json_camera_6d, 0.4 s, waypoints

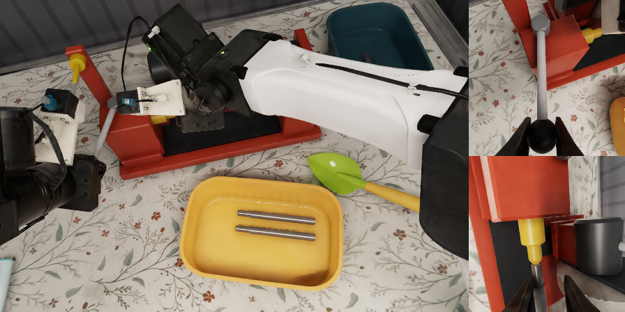R -78 -91 625, -31 -2 95, -11 -99 -6, 35. L -215 18 552, 13 -18 97, 99 10 -11, 28. Camera 625, -8 -47 -88
{"right": {"position": [-0.078, -0.091, 0.625], "rotation": [-0.943, 0.124, -0.308, -0.110, -0.992, -0.062], "gripper": 0.035}, "left": {"position": [-0.215, 0.018, 0.552], "rotation": [0.079, -0.978, -0.195, 0.988, 0.102, -0.113], "gripper": 0.028}}

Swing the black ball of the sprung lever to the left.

{"right": {"position": [-0.053, -0.094, 0.591], "rotation": [-0.909, -0.211, -0.359, 0.213, -0.976, 0.036], "gripper": 0.035}, "left": {"position": [-0.216, 0.020, 0.552], "rotation": [0.018, -0.980, -0.198, 0.992, 0.042, -0.119], "gripper": 0.021}}
